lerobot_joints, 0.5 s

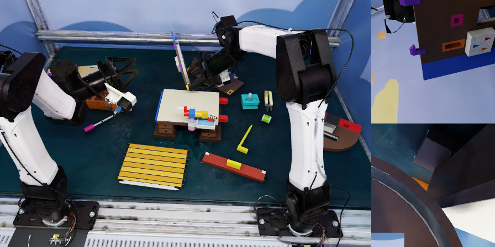R joints 22 119 97 -43 -43 96, 400 -23 124, 2 74 -67, -91 -27 -32, 41. L joints -4 96 28 81 52 101, 359 146 206, 55 -83 12, 36 10 -93, 56. Camera -296 -34 686, 67 3 -74, 4 -100 0
{"right_j1.pos": 21.7, "right_j2.pos": 119.3, "right_j3.pos": 96.9, "right_j4.pos": -42.7, "right_j5.pos": -43.4, "right_j6.pos": 96.5, "right_grip.pos": 43, "left_j1.pos": -3.6, "left_j2.pos": 96.1, "left_j3.pos": 28.1, "left_j4.pos": 81.3, "left_j5.pos": 51.6, "left_j6.pos": 101.0, "left_grip.pos": 58}

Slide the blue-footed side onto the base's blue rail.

{"right_j1.pos": 25.0, "right_j2.pos": 114.7, "right_j3.pos": 94.9, "right_j4.pos": -38.2, "right_j5.pos": -53.0, "right_j6.pos": 100.0, "right_grip.pos": 0, "left_j1.pos": -3.9, "left_j2.pos": 96.2, "left_j3.pos": 28.3, "left_j4.pos": 81.3, "left_j5.pos": 51.4, "left_j6.pos": 100.9, "left_grip.pos": 58}
